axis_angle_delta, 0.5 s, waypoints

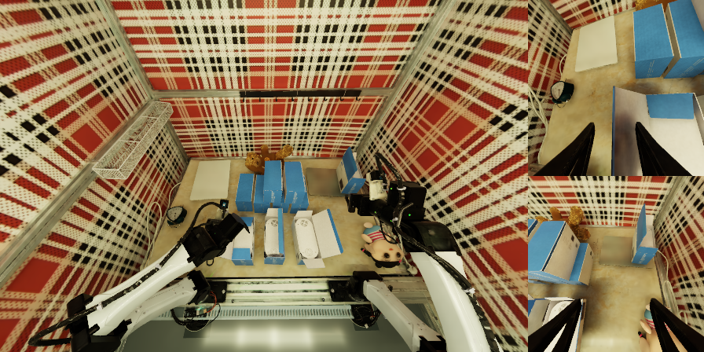R 264 -305 285, 78 0 -62, 0 -100 0, 92. L 215 228 173, 68 18 -71, 0 -97 -25, 53. Camera -50 53 799, 63 0 -77, -1 -100 -1

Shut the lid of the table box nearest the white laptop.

right position: 0.0 0.0 0.0; gripper: 9.2
left position: 0.4 -4.6 0.2; rotation: -0.94 -0.15 0.29 2.5; gripper: 5.4
